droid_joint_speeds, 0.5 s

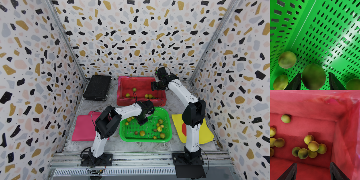R joints 21 119 116 -55 -1 17, 484 -119 192, 45 18 -87, 13 -98 -13, 55. L joints -50 117 84 -52 -1 9, 259 2 41, 8 -6 -100, -85 -53 -4, 48. Camera -121 69 891, 64 -2 -77, -1 -100 2

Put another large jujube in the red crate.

[0.06, -0.34, -0.26, -0.16, 0.16, 0.24, 0.42, 0.00, -0.03, 0.03, -0.05, -0.01, 0.00, 0.64]
